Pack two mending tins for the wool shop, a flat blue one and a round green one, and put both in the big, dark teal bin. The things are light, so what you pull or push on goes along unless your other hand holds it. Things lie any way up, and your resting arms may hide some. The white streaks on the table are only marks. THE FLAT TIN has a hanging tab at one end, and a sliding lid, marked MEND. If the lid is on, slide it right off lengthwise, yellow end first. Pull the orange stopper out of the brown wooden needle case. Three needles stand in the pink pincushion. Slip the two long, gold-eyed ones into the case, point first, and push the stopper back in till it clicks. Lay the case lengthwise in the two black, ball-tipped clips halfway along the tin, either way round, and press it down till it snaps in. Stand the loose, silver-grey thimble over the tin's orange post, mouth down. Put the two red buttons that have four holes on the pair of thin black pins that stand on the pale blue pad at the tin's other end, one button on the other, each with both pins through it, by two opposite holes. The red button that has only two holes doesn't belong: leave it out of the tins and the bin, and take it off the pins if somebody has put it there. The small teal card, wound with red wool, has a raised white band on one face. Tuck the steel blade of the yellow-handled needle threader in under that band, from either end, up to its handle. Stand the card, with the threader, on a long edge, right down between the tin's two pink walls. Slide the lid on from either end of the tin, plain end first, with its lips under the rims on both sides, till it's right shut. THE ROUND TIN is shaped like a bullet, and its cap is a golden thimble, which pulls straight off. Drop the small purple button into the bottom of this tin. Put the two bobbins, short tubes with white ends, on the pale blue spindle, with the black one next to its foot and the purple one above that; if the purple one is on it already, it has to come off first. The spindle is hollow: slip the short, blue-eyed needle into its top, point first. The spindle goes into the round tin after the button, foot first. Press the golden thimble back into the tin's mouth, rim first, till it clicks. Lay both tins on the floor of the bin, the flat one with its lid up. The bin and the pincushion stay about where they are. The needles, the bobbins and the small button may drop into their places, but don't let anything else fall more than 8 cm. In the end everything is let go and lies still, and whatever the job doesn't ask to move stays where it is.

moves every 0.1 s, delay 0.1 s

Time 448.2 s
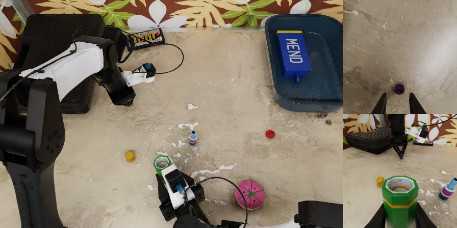C561 R490657298454526585588500548039 L460672357512599506548500412032

L501512498
L501509497
L501507498
L501506497
L501506496
